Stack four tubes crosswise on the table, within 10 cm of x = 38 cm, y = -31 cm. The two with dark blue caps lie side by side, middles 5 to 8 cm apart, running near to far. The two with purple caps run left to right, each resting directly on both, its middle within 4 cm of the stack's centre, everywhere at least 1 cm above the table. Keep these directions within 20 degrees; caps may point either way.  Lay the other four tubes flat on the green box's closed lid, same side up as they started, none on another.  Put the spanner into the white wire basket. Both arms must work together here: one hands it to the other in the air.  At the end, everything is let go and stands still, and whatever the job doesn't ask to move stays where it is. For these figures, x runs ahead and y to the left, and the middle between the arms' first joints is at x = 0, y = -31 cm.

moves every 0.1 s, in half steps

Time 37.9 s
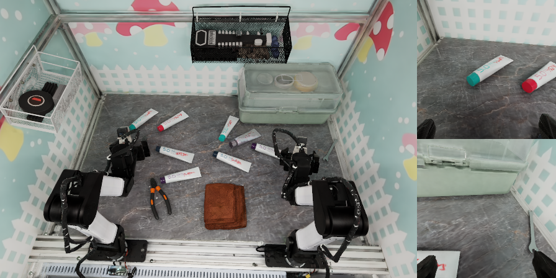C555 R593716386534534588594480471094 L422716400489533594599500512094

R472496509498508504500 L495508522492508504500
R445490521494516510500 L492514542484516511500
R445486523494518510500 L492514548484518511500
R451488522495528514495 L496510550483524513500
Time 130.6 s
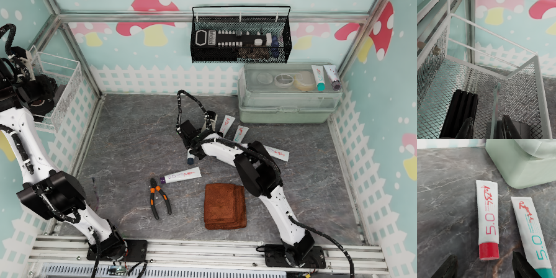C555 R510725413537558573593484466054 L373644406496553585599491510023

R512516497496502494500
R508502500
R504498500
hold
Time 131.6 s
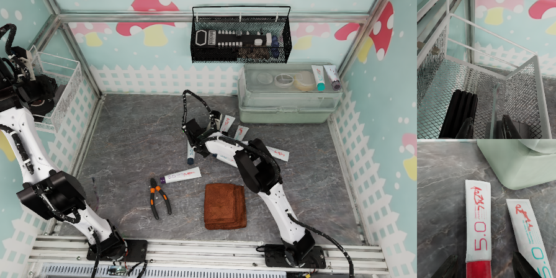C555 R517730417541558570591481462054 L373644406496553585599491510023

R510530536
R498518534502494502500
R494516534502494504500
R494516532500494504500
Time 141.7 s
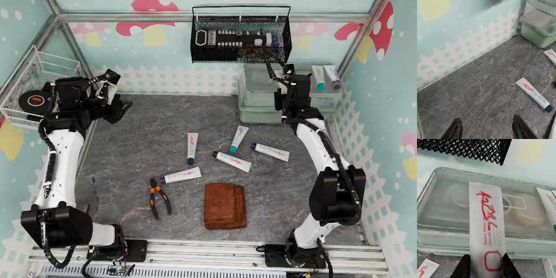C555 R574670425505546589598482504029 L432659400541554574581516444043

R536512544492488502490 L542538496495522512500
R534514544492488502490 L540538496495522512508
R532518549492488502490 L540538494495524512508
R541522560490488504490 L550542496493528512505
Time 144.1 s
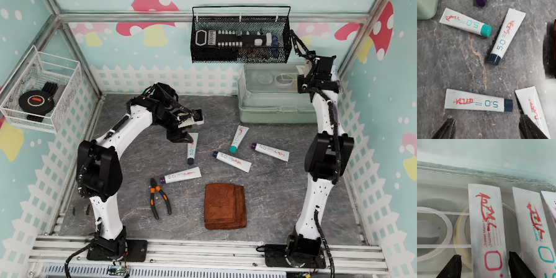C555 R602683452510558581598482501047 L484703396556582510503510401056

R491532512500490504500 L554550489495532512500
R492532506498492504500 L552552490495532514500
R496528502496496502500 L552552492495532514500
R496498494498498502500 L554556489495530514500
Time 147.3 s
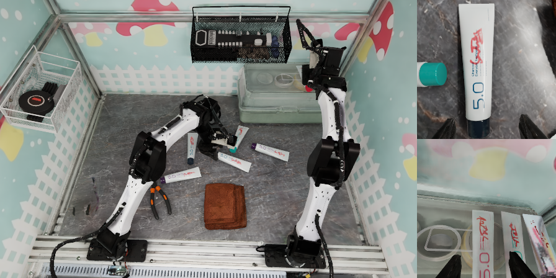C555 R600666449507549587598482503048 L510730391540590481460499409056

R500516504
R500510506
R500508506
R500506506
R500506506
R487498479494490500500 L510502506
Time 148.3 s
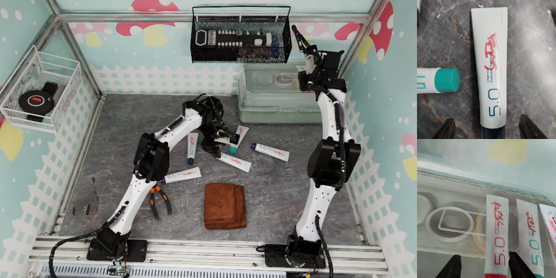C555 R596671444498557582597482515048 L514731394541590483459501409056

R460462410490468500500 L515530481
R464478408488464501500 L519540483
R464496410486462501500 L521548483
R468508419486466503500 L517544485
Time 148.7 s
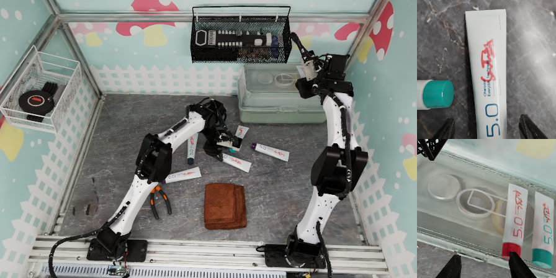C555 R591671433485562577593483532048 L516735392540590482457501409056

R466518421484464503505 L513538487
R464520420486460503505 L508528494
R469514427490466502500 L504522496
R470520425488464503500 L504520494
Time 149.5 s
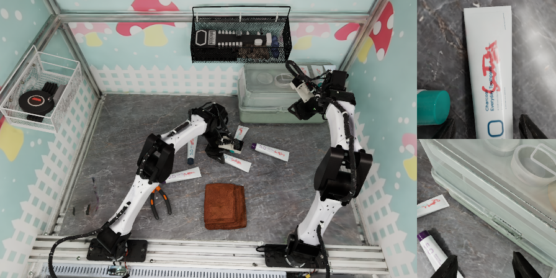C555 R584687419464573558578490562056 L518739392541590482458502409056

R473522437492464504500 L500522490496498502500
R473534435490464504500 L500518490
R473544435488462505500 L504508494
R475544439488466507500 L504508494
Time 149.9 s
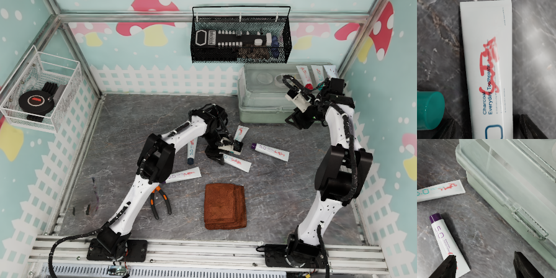C555 R581695413456576548567492574057 L517741392541590482458501409056

R475552439486464507500 L504508494
R473566439484464507500 L502508492
R473574439482464507500 L500506494
R471584439482466507500 L498504496
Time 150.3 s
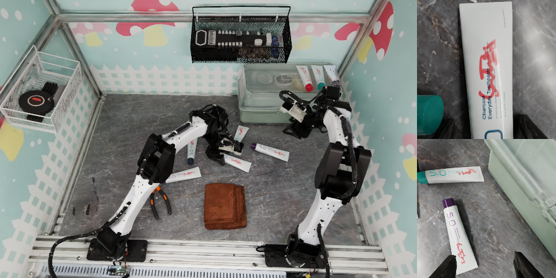C555 R578704407451579536553494584057 L518741391541590482458501409056

R469582441484466507500 L498504496
R469576445486468509500 L498504496
R474552457490474508500 L498504496
R472544467492478508500 L498504496
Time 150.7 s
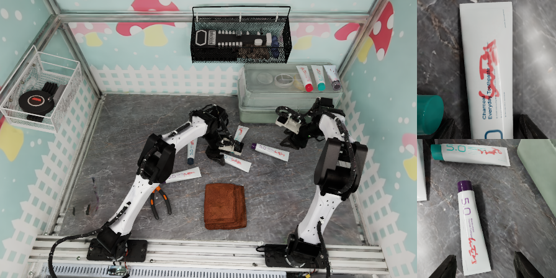C555 R576717402448581525541498591057 L518741391541590482458501409056

R471534473492482508500 L498504496
R467534476492484508500 L498504496
R469532475490486508500 L498504496
R473528475490490508500 L498504496
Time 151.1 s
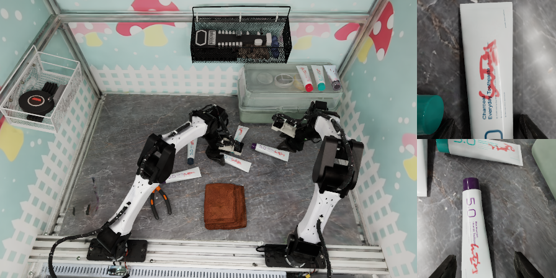C555 R573722401447582522534498594057 L518741391541589482459501409056

R479522477490492508500 L498504496
R481520477490494508500 L498504496
R481518477490494508500 L498504496
R479520475488494509500 L498504496
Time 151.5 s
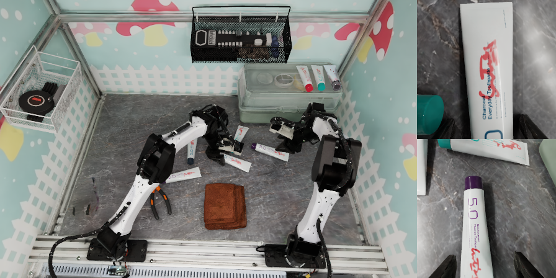C555 R572725401446582520532497595057 L518741391541589482459501409056

R479520475488494509500 L498504496
R481514475488494509500 L498504496
R485510475490496508500 L498504496
R487504477490498508500 L498504496
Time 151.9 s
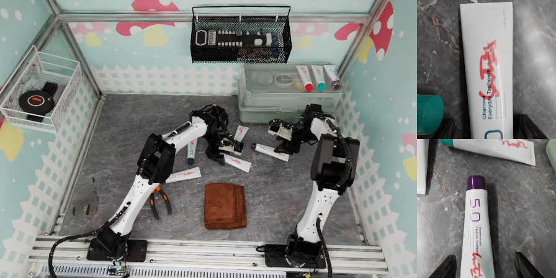C555 R571727401446582519530497595057 L518741391541589482459501409056

R487502477490498508500 L498504496
R489500476488500509500 L498504496
R487500477488500509500 L498504496
R489500476488500509500 L498504496
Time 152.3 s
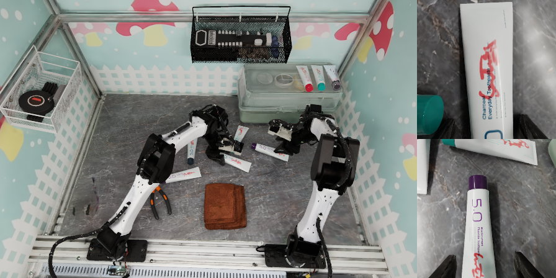C555 R571727400445582518529499596057 L518741391541589482459501409056

R489500480490500508500 L498504496
R491500486494500506500 L498504496
R496500492 L498504496
L498504496
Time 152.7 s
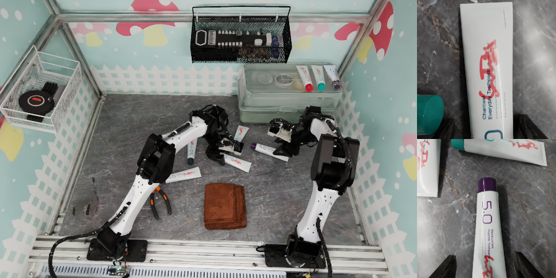C555 R569727398443581515529503596057 L518741391541589482459501409056

L498504496
L498504496
L498504496
L498504496
L498504496
R488522511 L498504496498500502464
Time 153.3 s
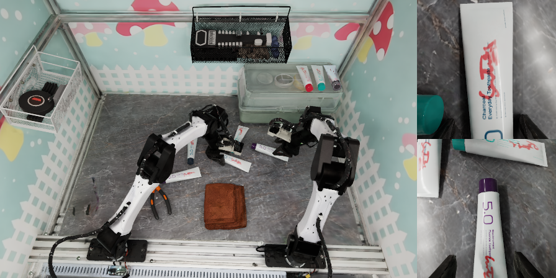C555 R569727398442580515529503596057 L518741391541589482459501409048

R475544519 L498504496498500502464
R465558522 L498504496498500502480
R459560524 L496504496498500504489
R475540521 L496504496498500504489
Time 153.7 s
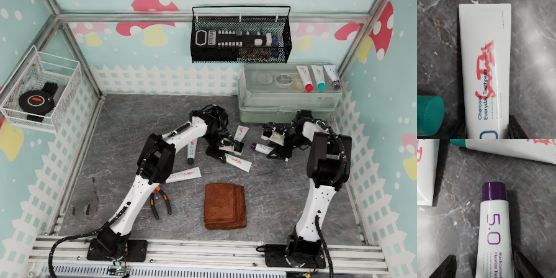C555 R563735399442580512527505596057 L518741391541589482459501409032

R489524523506504498500 L496504496498500504489
R499516520506506498500 L496504496
R501516516504504498500 L496502496
R500518510 L496502496
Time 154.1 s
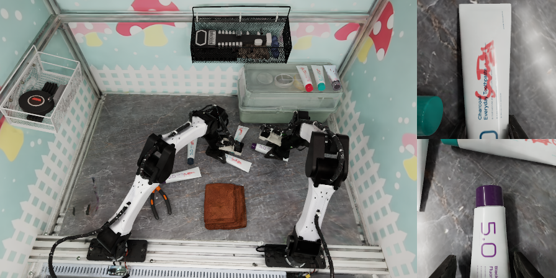C555 R563737400442580515528503596057 L518741391541589482459500409032

R500516508 L498504498
R500512506 L496488502
R500508506 L494474504
R500508506 L492464504
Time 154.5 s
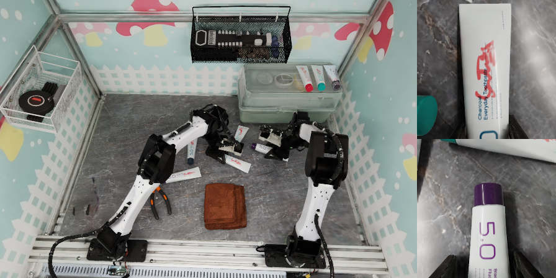C555 R563738400442580515528503596057 L517741390538590479459497409032

R500508506 L494458508
R500508506 L501452514506500494490
R498506504 L507448522508500490490
R500504502 L511444526509500486490
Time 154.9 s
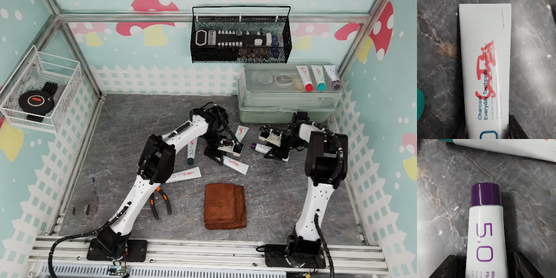C555 R562739401442580515529503596057 L515739388534591477459492409032

L511444528511500485490
L511444526511500485490
L513444525511500483490
L515448527513500483490
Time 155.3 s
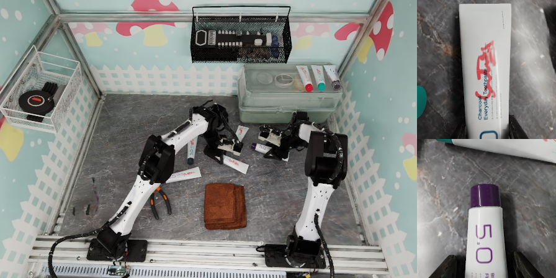C555 R562739401442580515529503596057 L514738387533591476459491409032

L517452527513502483490
L517452527513502483490
L517452529513500483490
L517458527513500483490
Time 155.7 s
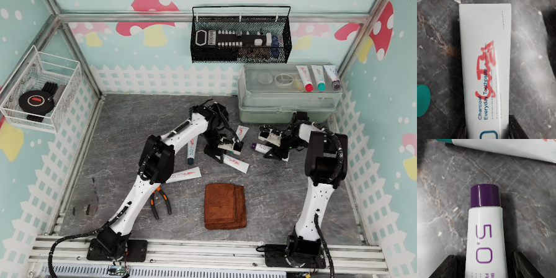C555 R562739401442580515529503596057 L515736388534591477459492409032

L515462523511502483490
L513464521511502485490
L511466516507500488490
L511466512506500490490
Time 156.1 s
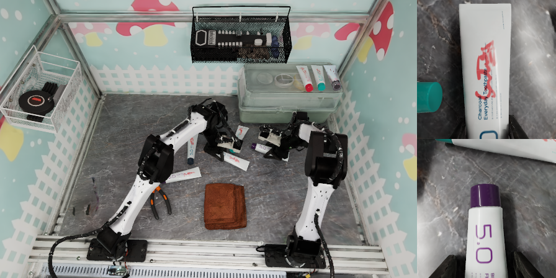C555 R562739401442580515529503596057 L515736390537591479459496409032

L510470506506500492490
L508474502504500494490
L504486498
L500502494
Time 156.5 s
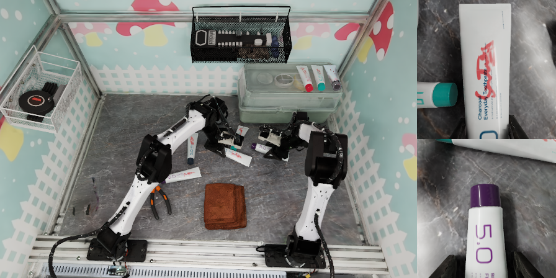C555 R562739401442580515529503596057 L517730392541589482459501409032

L498514494
L496518494
L496518494
L496518494
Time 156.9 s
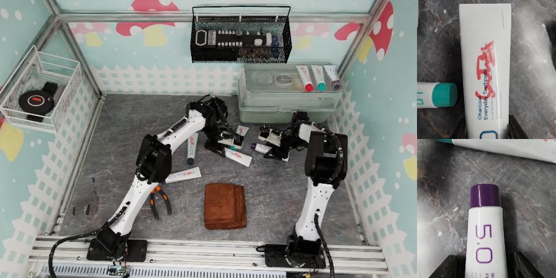C555 R562739401442580515529503596057 L517730392541589482459501409032

L496514496
L498512496
L498510498
L498510498
L498510498
L498510498
R500500500500500500464 L498480502500490500490
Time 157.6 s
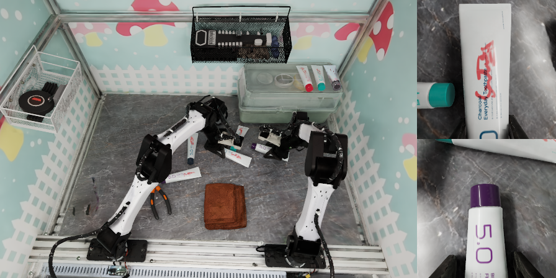C555 R562739401442580516529502596049 L517731391541589481459500409032

R500500500500500500464 L498448506502478496490
R500500498498500500480 L500434508504474494490
R498500498498500500486 L499402518510464490490
R498500498498500500486 L499378528515456483490
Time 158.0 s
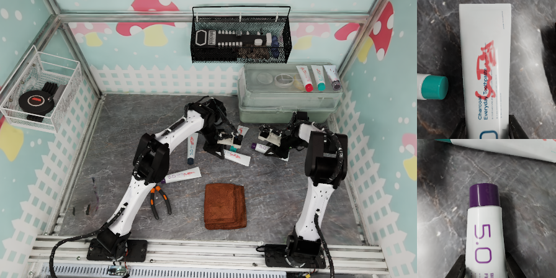C555 R562739401442580516529502596035 L515728389541589482470495405032

R498500498498500500486 L494378532517450483490
L488390537515446483490
L478418543513442485490
L468442546511440487490
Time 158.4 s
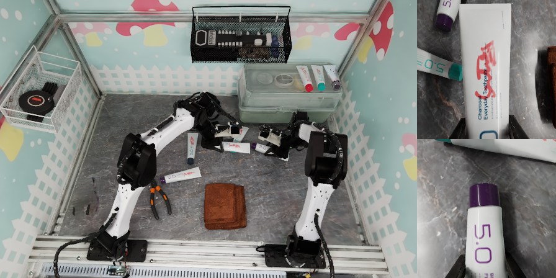C555 R562739401442580516529502596035 L512716390548587495494498400032

L468468546512440489490
L474480547514440489490
R506472496 L484484545516444489490
R514442493 L492480544517448487490
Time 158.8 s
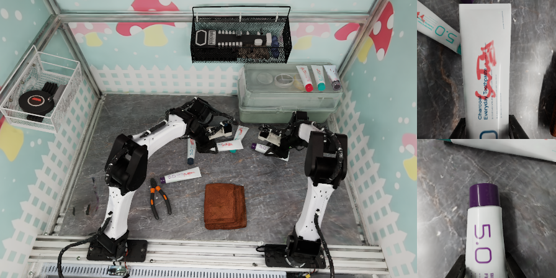C555 R563739401444581514529504596035 L506721390547588505520495402032

R520424491 L496472546519454487490
R514426499506500504490 L498472546519450487490
R509430512512500505490 L498474544518446489490
R507436518518498507490 L496478542518442489490
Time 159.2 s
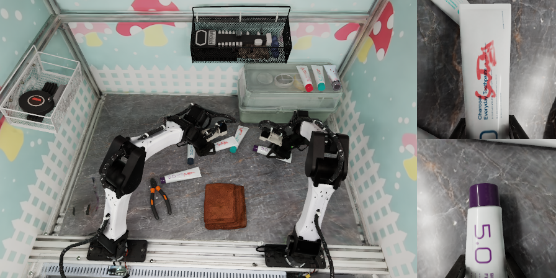C555 R564737397445583508530511595035 L502725392545588515542494409032

R503440522520498507490 L496478540516440491490
R503440526522498507490 L498478538516440491490
R503440528522498507490 L498476540516440491490
R501446526520498507490 L496476540516438493490
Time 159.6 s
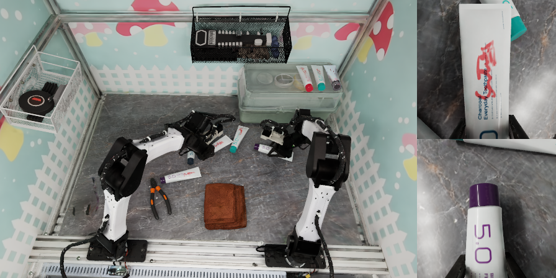C555 R565734399445583511530507595035 L500730392537590524564494424032

R497460518514498507490 L496476538516438493490
R492482508506498506490 L496476538516438495490
R494498500 L494480536516438497490
R496504500 L492484536514436499490
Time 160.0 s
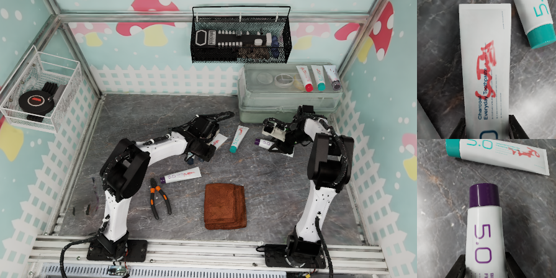C555 R565729400443581515529502596035 L499732393529590533582495443032

R498506500 L490494535512436499490
R500506500 L488502533510436502490
R500506500 L487512531508436506490
R500506500 L487514529508436508490
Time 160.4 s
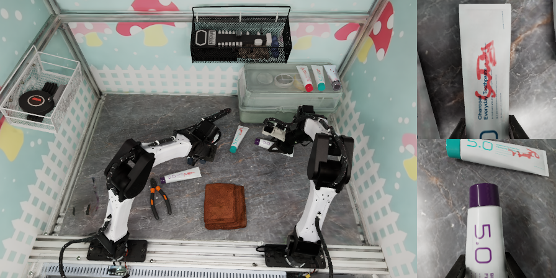C555 R565729401443580515529502596035 L498736393517591537594496467032

R500506498 L487512529508438510490
R500506498 L487514527510446508490
R500506498 L485520525510456508490
R500506498 L485522523512470505490
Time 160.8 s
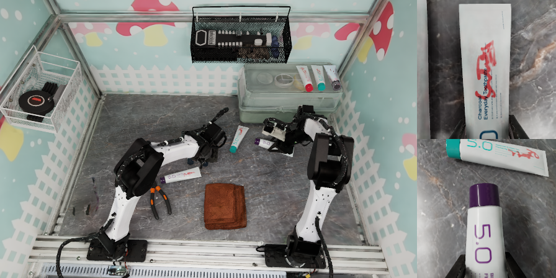C555 R565729401443580515529502596035 L497740394506592539599499488032

R500506498 L489520523512480505490
R500506498 L489518521510486506490
R502506498 L489516517508490508490
R502506498 L487516513506492508517
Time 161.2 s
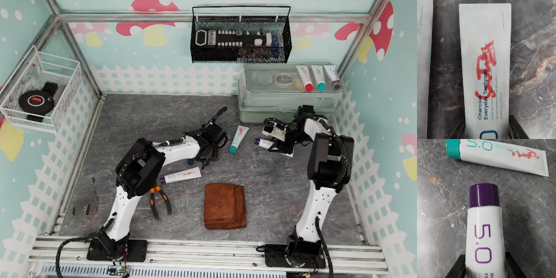C555 R565729401443580515529502596035 L498741395505591541600498493033

R500506498 L486514511506494508517
R500506498 L486512511506494508513
R500506498 L486514509506494510500
R502506498 L486512507504494508500
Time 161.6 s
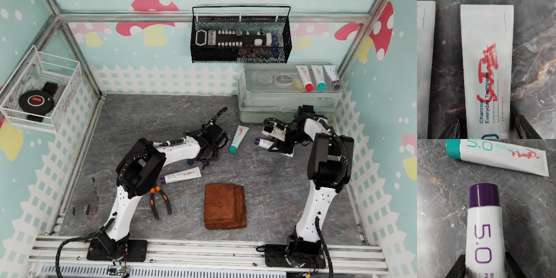C555 R565729401443580515529502596035 L497741396503590543600499494048

R500504498 L488512505502496506500
R500504498 L492512502
L494512500
L496482500502498500500
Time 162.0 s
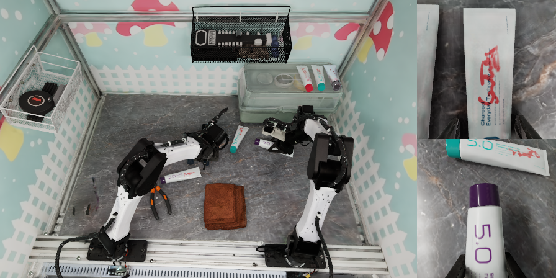C555 R565729401443580515529503596035 L497741396502589545600501495048

L498460502504500498500
L500442502506500496500
L500436502506500494500
L502424504508500494500
L504414506510500492500
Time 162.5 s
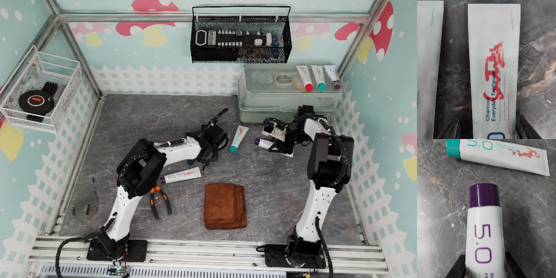C555 R565729401443580515529503596035 L496741395500590543600502495048

L508406508512500489500
L513400511513500487500
L515400515515500485500
L517402515515500485500
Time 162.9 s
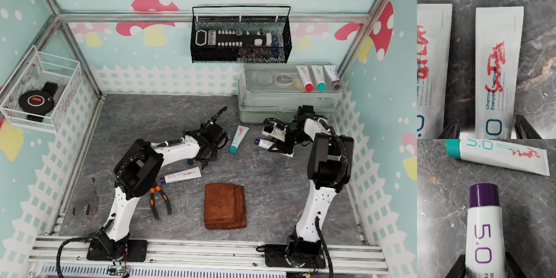C555 R565729400443581515529503596035 L495738394500590543600502495048

L519404515515500485500
L517404515515500485500
L519406517515500485500
L517412517515502485500
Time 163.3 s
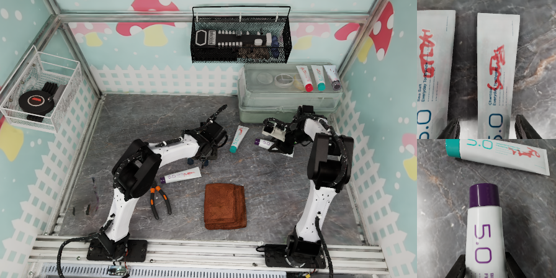C555 R565729400443581515529503596035 L495735394500590544600502496048

L519416515515502485500
L517420515515502487500
L517422515513502487500
L517424515513502487500
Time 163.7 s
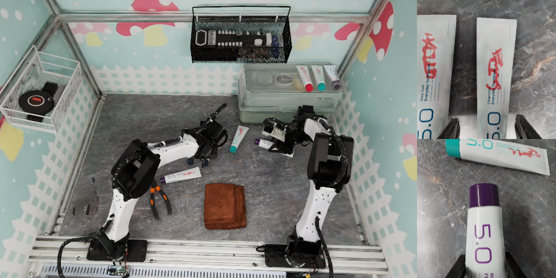C555 R565729400443581515529503596035 L496733395502589545600500496048

L515430513513502487500
L512448509510502492500
L506476506506500496500
L504500502
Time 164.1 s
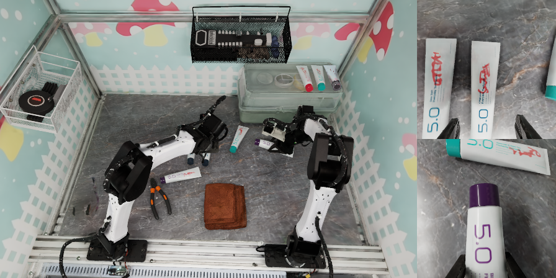C555 R565729400443581515529503596035 L498724397506586550600495496048

L498512498
L498512498
L498512500
L498512498
L498512498
L498512498
L498512498
L498510498
